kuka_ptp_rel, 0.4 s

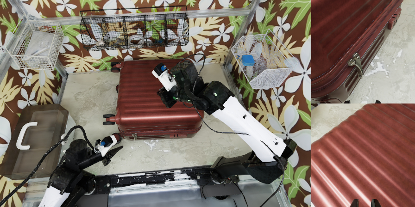R joints 41 78 93 -54 0 0, 278 -54 350, 56 52 -64, 67 -75 -2, 11. L joints -26 11 15 -31 29 21, 142 144 156, 48 -78 -41, -87 -48 -11, 21. Camera -112 -14 888, 53 -3 -85, -7 -100 -2

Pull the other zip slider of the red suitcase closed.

R: PTP_REL {A1 0.15, A2 -0.05, A3 -0.01, A4 0.01, A5 0.07, A6 0.16}
R: GRIP(10.8)
L: PTP_REL {A1 -0.16, A2 -0.01, A3 -0.02, A4 0.39, A5 -0.11, A6 0.10}
L: GRIP(21.7)
